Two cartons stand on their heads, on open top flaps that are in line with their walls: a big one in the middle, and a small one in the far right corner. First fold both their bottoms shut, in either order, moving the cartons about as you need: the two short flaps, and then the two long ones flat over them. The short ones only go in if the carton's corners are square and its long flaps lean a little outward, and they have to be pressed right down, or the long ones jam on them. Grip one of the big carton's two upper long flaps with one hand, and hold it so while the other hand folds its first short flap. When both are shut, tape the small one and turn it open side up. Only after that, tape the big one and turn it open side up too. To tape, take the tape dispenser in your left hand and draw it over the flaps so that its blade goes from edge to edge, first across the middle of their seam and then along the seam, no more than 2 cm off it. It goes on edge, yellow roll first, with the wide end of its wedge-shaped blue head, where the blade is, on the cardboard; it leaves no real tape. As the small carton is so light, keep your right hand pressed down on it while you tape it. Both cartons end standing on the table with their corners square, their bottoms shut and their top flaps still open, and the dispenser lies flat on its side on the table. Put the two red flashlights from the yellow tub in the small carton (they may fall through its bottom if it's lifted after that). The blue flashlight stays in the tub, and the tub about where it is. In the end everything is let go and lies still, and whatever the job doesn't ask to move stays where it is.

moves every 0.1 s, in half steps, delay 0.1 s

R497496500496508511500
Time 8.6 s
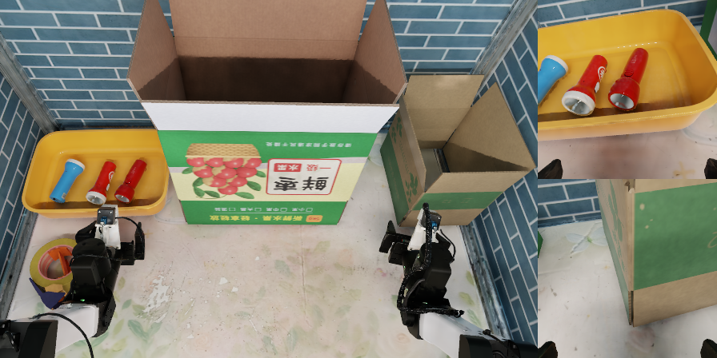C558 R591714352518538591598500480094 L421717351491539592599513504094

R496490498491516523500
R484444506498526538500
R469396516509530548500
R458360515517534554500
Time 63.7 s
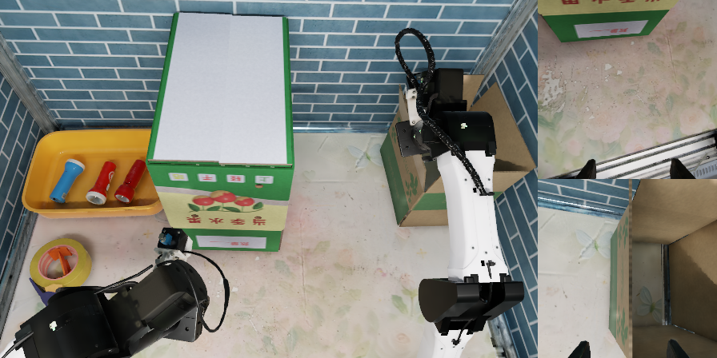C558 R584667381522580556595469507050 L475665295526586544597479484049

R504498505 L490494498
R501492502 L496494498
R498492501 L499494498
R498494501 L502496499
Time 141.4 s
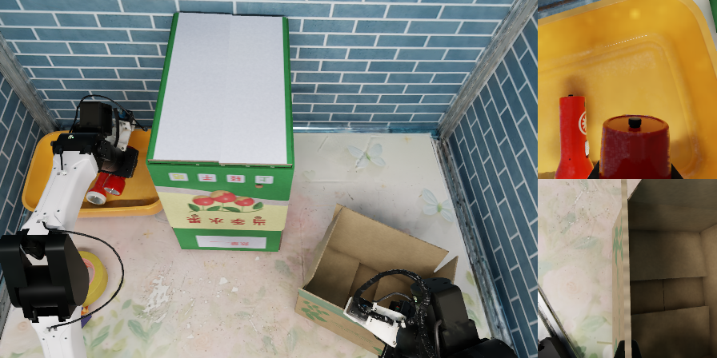C558 R554693293463585537547483587002 L421709387504588547598505482037

R525474617511548504499 L566410379513492434490
R526474622510548502499 L561416371510490434490
R531474628510548502499 L553414370512488433490
R537474631510548502499 L548414371513488434490
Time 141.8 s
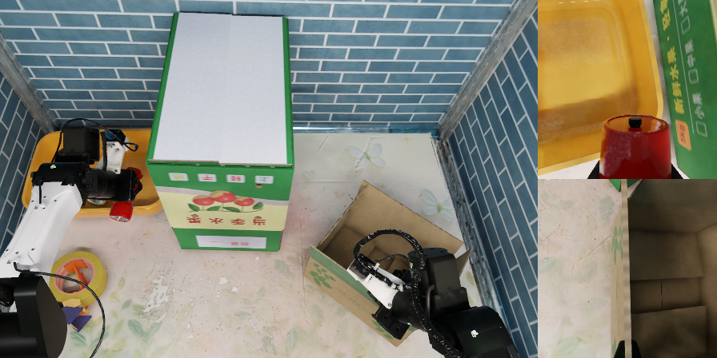C558 R556692308472585544564483575002 L430703365525585546597478489037

R545476632510548502499 L555416373514488433490
R551476632508546501499 L563418376514486433490
R555474631508546501499 L581418385516488432490
R558476631507544499499 L595418392518490431490
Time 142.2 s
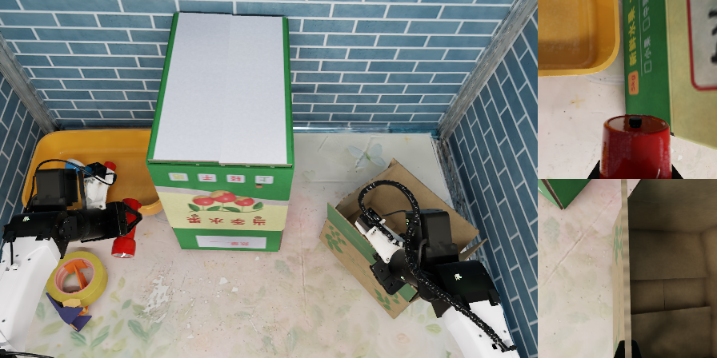C558 R562693328482586548579484559002 L437697343543576549587451499037

R560480627506546500499 L610414408518492428490
R563484625506546500499 L621410417518496428490
R561484623506548500499 L634400435518502425490
R561484623506548500499 L634394448518504422490
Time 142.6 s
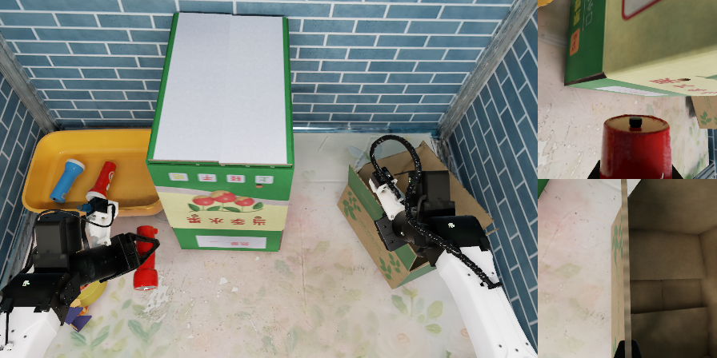C558 R569692347493586551590484540002 L452690326560559554569427504037

R555482621510544499499 L634388466518508422490
R551482617514538501499 L630386480520510421490
R540498576517528501499 L625394494515512422490
R531512540517518501499 L621404501512514424490
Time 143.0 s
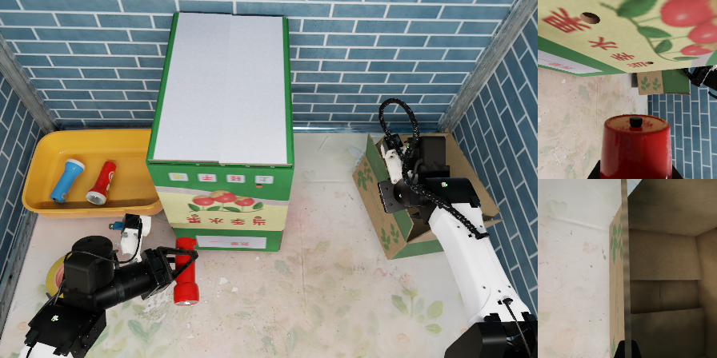C558 R575692365502584554596483522002 L474683319579536550541409501037

R521526503513510503514 L603428505509512435490
R517534486510504502505 L589444504508512444490
R514516483508504504512 L560450500509508458490
R511498488508502504507 L539452496513506468490
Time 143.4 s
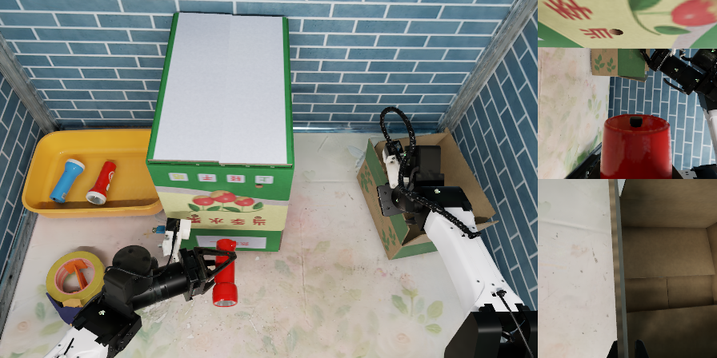C558 R577700365505584554597483517009 L492684318589520542518402508037

R507482484503502503520 L517448496518502477490
R506478466494502502513 L506452495518502485490
R493450448495502509509 L500456494517500489490
R480420436497502515500 L498460494515502490490
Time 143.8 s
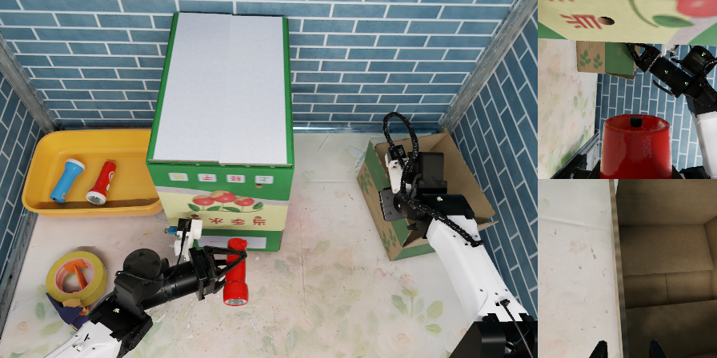C558 R578699361505584555597484516029 L495683319590514540512401508037

R446402426501502536506 L498462494515502490490
R418398420504504551505 L499462493516502492490
R380426410499502571510 L498464491516502492490
R362454404493500582507 L498466491515502493490
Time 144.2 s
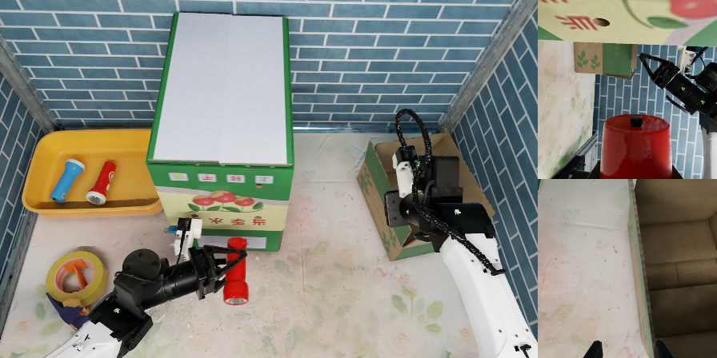C558 R569683351491580560599501514037 L495682319590512541510401507037

R356476409488496588511 L498472491510502494490
R354486419488494591508 L498476494509500495490
R357488426486494592511 L499488496
R360482429486492592507
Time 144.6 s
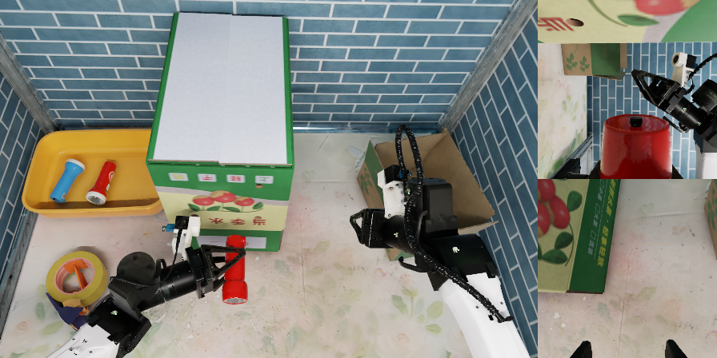C558 R548682337459572555590541514051 L495678318591507541507400501037

R369472427486490592511 L502504499
R373462426486490592507 L502504499
R382448424485488591511
R388434422486486592507
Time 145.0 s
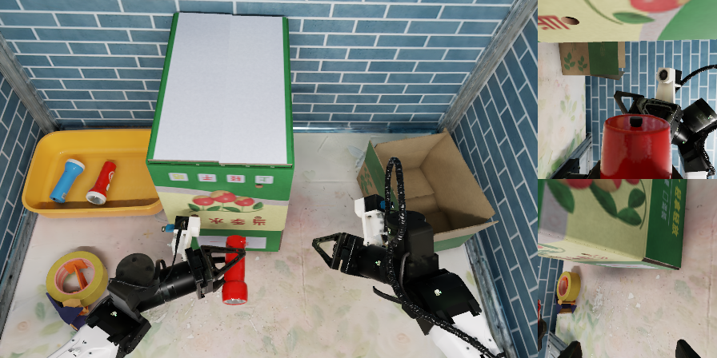C558 R531683325434557549569571511063 L495678318591507541507400501037

R400420422486484592509
R409412420486482592506
R422420422485482585500 L500502503
R433432426486482580500 L501498504
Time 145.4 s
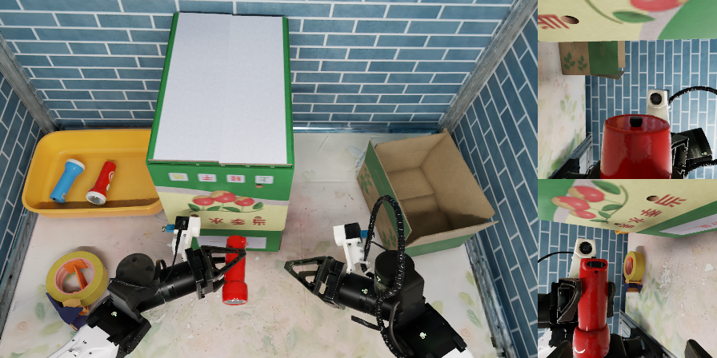C558 R514678309411525538529595505074 L495678318591507541507400501037

R443456444488484560500 L501496504
R447470461489488543500 L502492506
R456476485495492525500 L502490506
R465486498500496513500 L502488506
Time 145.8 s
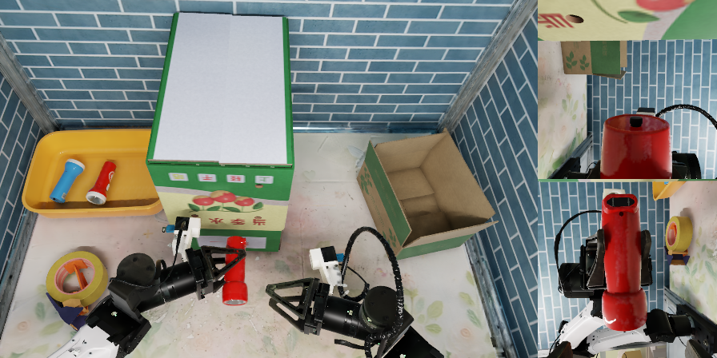C558 R504678299404508526508600497074 L495679318591508541508400503037

R481486508504500507500 L502486506
R491486508505502506500 L502484506
R498482507507502505500 L502486506
R498484504507502505500 L501490504
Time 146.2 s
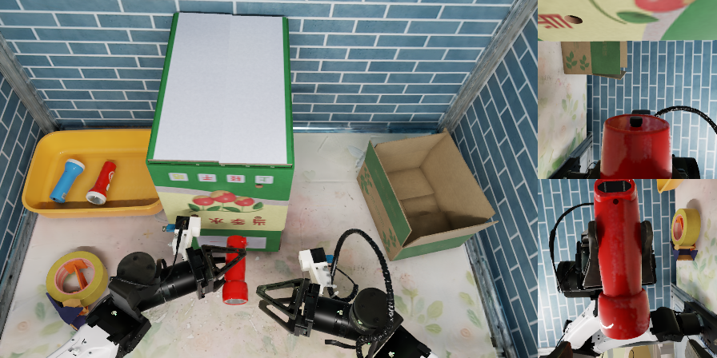C558 R502678300404507526506600495074 L495678318591508541508400502037

R498486504505502503500
R498488504505500503500
R498490504
R500492503
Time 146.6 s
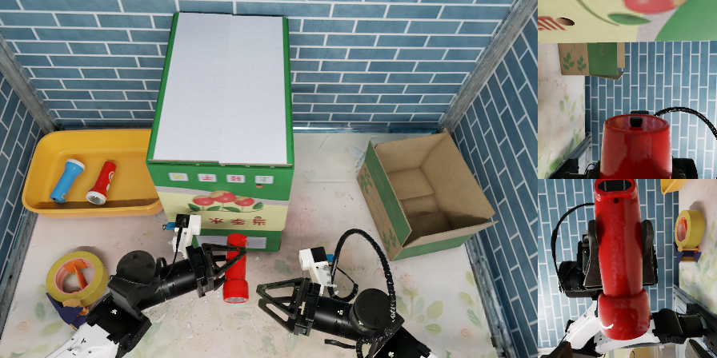C558 R502677300404506526505600497074 L495677319591507541507400502037

R500494503
R500494500
R500494500
R500496500
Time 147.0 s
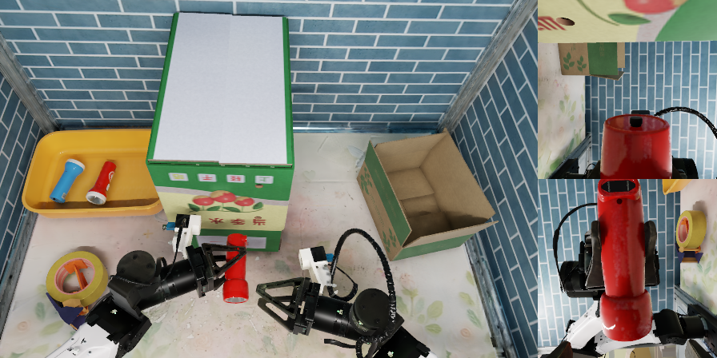C558 R502677300404505526505600497074 L495677319591507541507400501037

R498496501
R498496501
R498496501
R500496500
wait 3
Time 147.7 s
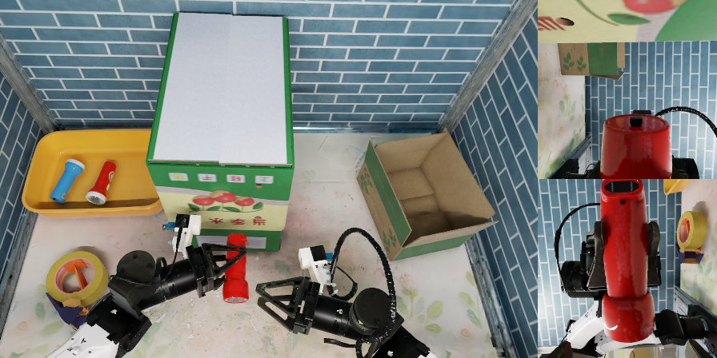C558 R502676300404505526505600498074 L495677319591507541507400501037

R488492507503504503500
R477486516504506505500
R448490522503506503500
R427496525
R430502519500502500500
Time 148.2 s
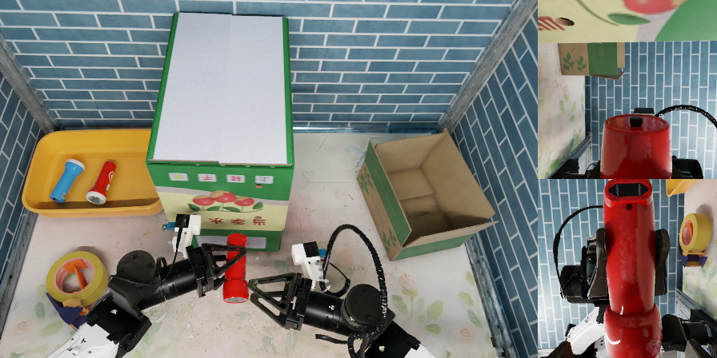C558 R494676302404505526505600498074 L495677319591507541507400501037

R446504517500502500500
R475498511501504502484
R488496505501502502484
R496500501501502502470
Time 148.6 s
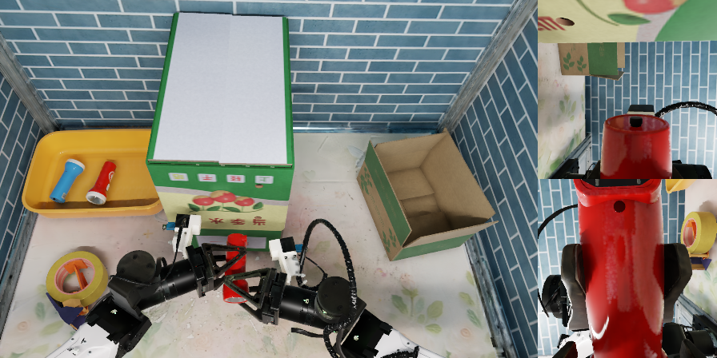C558 R488677304404506526505600498059 L496677319591507541507400502037

R498500501500502500479
R497500500500502500477
R497498500501502502482 L500504500
R497498500501502502482 L499504498
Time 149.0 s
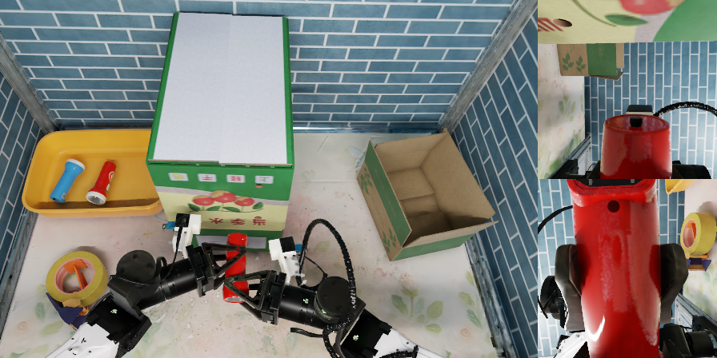C558 R488677304404506526506600498045 L496677319591507541507400501037

R497498500501502502482 L499504498
L500504500
L500504500
L500504500
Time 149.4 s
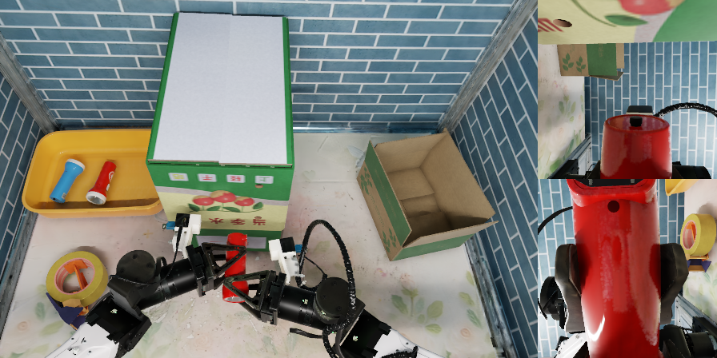C558 R488677304404506527506600498045 L496677319591507541507400501037

hold
hold
hold
L499502498498502501514
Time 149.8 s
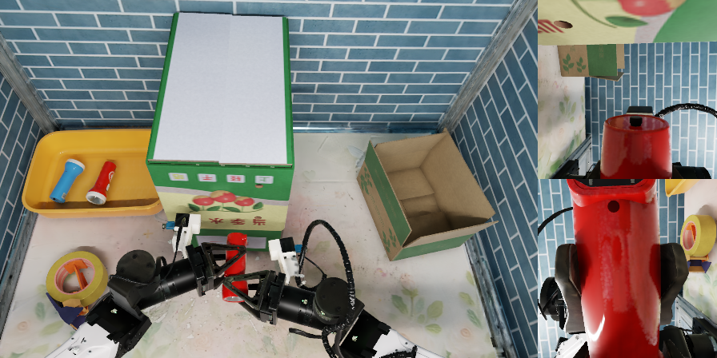C558 R488677304404506527506600498045 L495677319591507541507400501037

R500498497 L500504497498502501508
R508510494497496497490 L498506491496504501521
R515526493494496490490 L496506485494506502512
R547562487491494471490 L472520469494510508510
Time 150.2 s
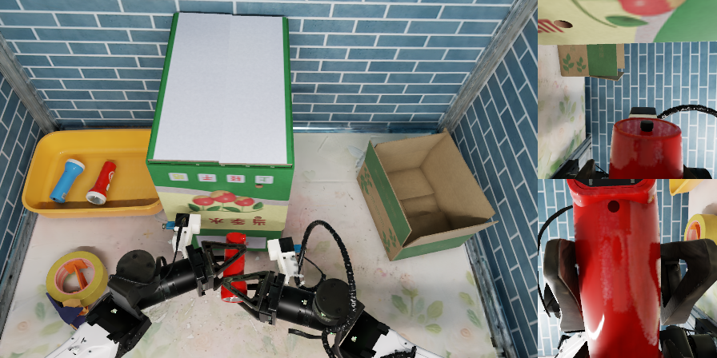C558 R487676304404504527504600499045 L495677319591507541508400501054

R576592478488494455490 L447530453492512515500
R608584488494498443490 L415538461499508527500
R620570496500500435490 L400548471504504539500
R627558506503500429490 L388576500505502559500
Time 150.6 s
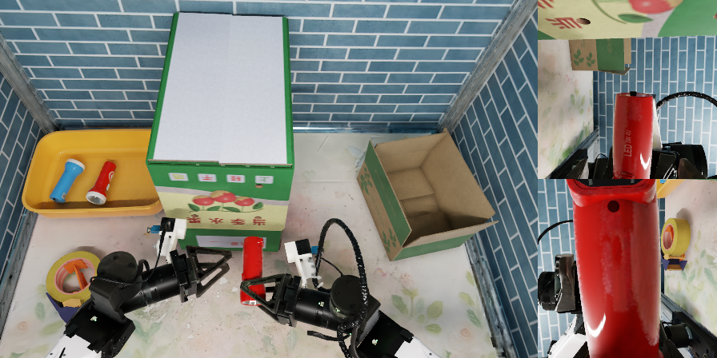C558 R498681304406518528519598500045 L486678316591513540514401501060

R629546507503498429490 L382594518501500572500
R627548514501498426490 L371588535501500582500
R626554517497496424490 L359590540501500588500
R625552531495496423490 L351586544496504589500
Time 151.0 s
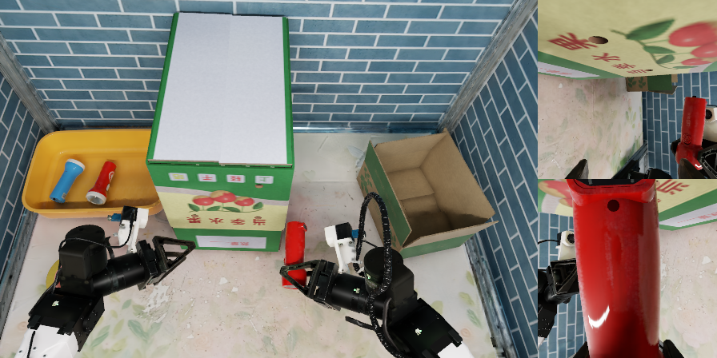C558 R519680314420544539551586506045 L463687326576543549549413500060

R628546544494496424490 L347580547494508589500
R630540553494496427490 L350572558491512589500
R633534556492494428490 L352564564489514587500
R633530553491492430490 L359556574485516585500
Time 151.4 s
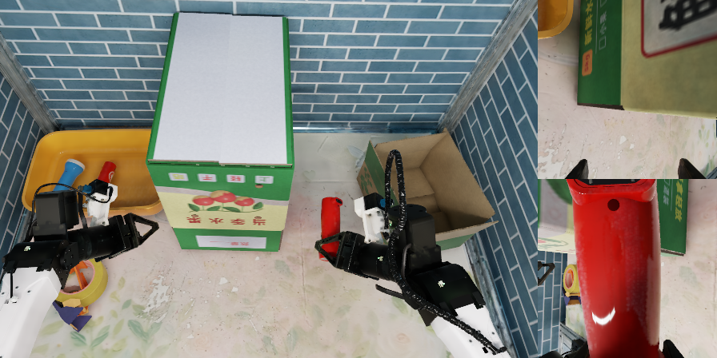C558 R535682327438565544574567506045 L442695339555567550577436502060

R635528552488490432490 L359550581484516584500
R638524546486490433490 L363546589483514582500
R641520544484490435490 L364544587483514582500
R643514540483490436490 L370544585480514576500
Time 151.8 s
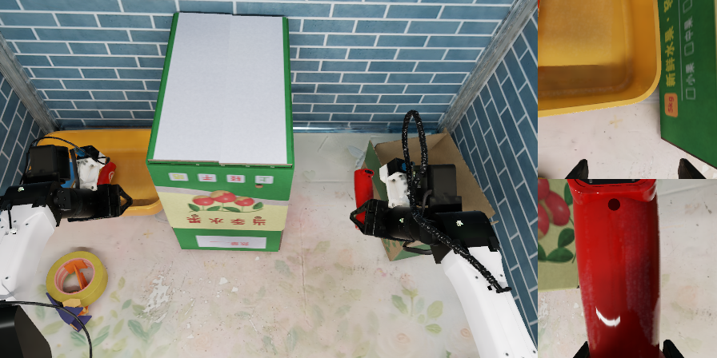C558 R555682343461580545591540507045 L423701358527585545596471498060

R644510538483490439490 L371544582478514573500
R645506536483492439490 L390556577475510557500
R643504534481492440490 L407566573472508542500
R642502535482492442490 L437574558474504525500
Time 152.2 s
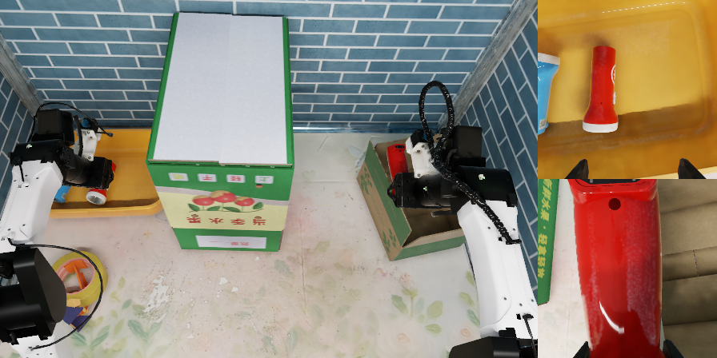C558 R577680358487588546599510509045 L406707378501591541600502493060

R643504540481492443490 L458574546479502512500
R637512542483496449490 L474558519482500507500
R629518546486498455490 L481538505488500505500
R594560525483500470490 L485520492491500502500
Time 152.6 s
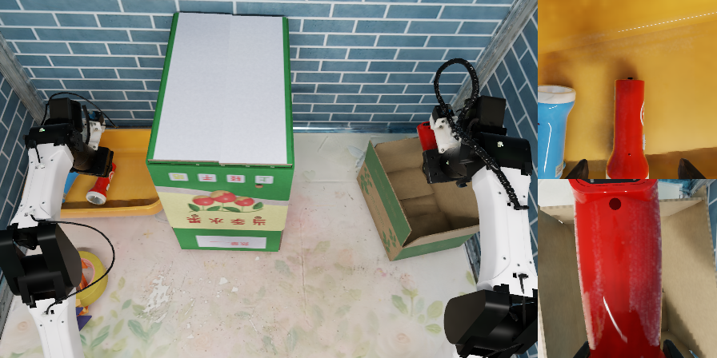C558 R598678371510587548598482512045 L401717389495593537599508491060

R567594512480502483490 L488512486491500502500
R534628490476502494490 L490512485491498502500
R517648483474502501490 L490512485493498501500
R512654480474502503490 L489514483491498502500
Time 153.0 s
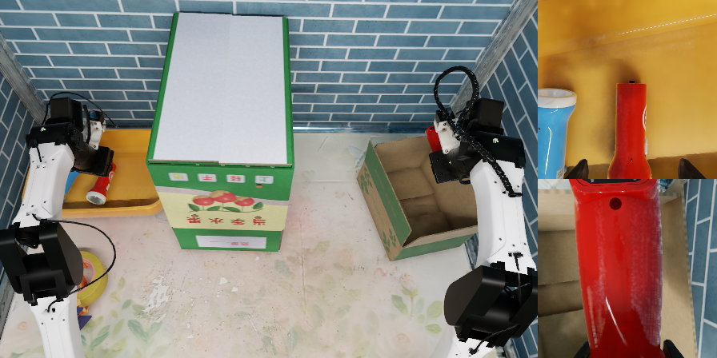C558 R607691376519588543595473514045 L401717390495593537599509491060

R513648481478502505490 L489514483491498502500
R520636486485502504490 L489514483491498502500
R524630485488502505490 L492514484493498501500
R527622483490502506490 L493514485493500501500
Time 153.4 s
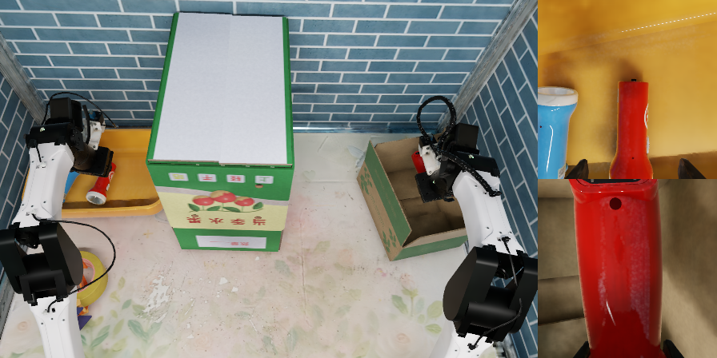C558 R608715375518592535595474517045 L400718389494593536599510491060

R525616479490504506490 L497512490
R517602473488504507490 L500506494
R507588468486502509490 L502504499
R501564467486502509490
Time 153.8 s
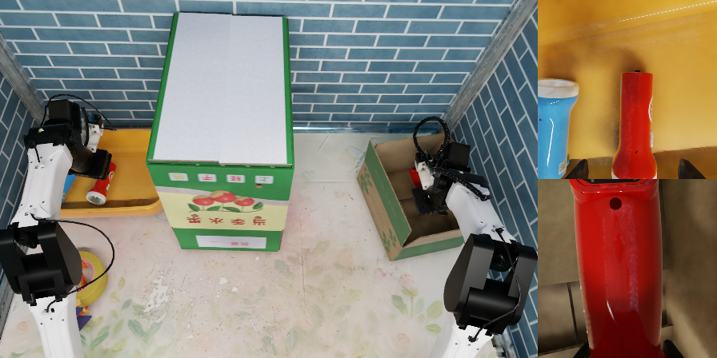C558 R611729375519592534595474516045 L399719388494594533599510491060

R499550464486502509490
R499538464485502507514
R499534462484502508509 L503496503
R498530457482504510517 L501494504
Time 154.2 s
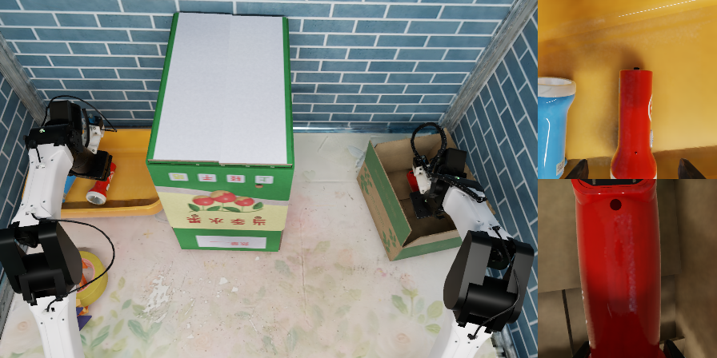C558 R611732375519592535595474516055 L399720387494594532599509491060

R495532450478504511508 L501494504
R493506445475504511506 L500494503
R492480441475504511500 L501496502
R483442439475504511500
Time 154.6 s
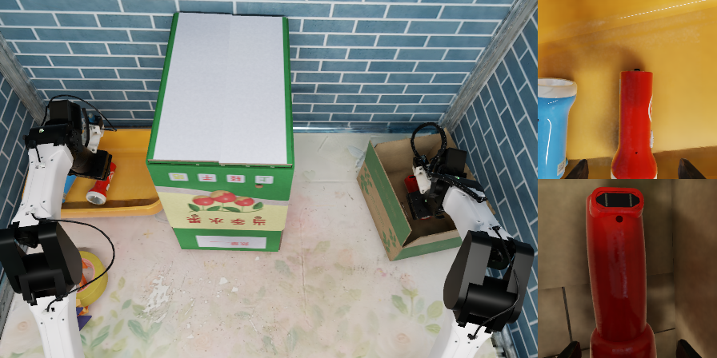C558 R611731374519593533595475517063 L399719388494594533599509491060

R474412438476506509500
R469380438478506508500
R466362437482506507500
R472360442485504507500 L504500502
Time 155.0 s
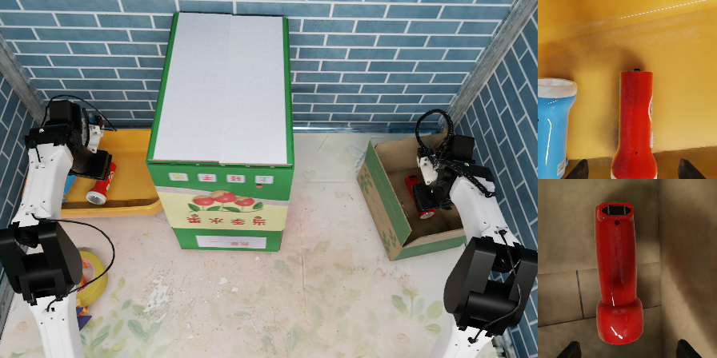C558 R609718374518593532595475518063 L399719388494594533599509491060

R482368442487506506500 L507504499
R492384450488506505500 L510508499499500498500
R494398455490506503500 L513510497
R495428460488506505500 L509504498
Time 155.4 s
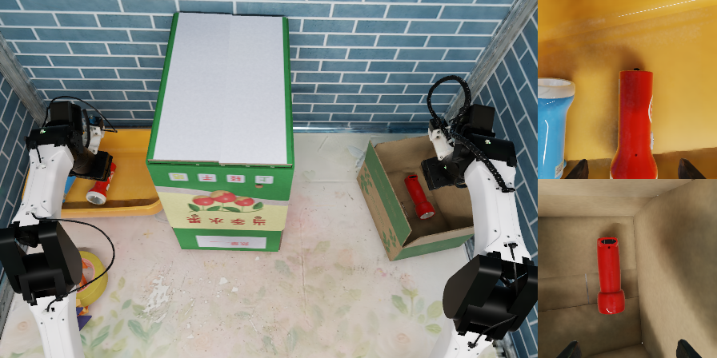C558 R608693377519590540595473516063 L399720388494594533599509491060

R496460464487506506500 L506504498
R496508461478506508500 L506502498
R495538457474506509500 L506502498
R494546455474506509500 L506500498
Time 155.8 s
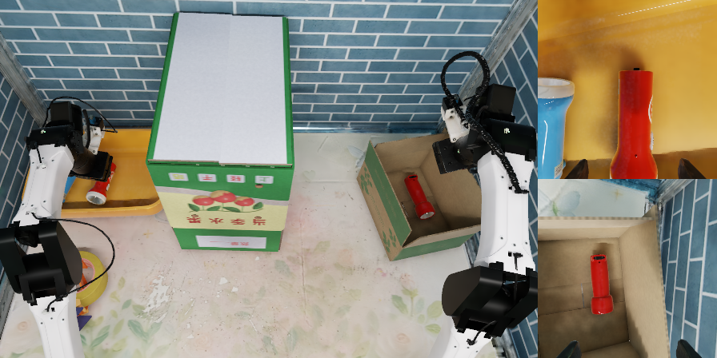C558 R608680378521586546594470514063 L399721388494594532599509491060

R495538457476506509500 L506502498
R497538459478506508500 L507500499
R495536460478506508500 L506496500
R496534461480506507500 L504494502
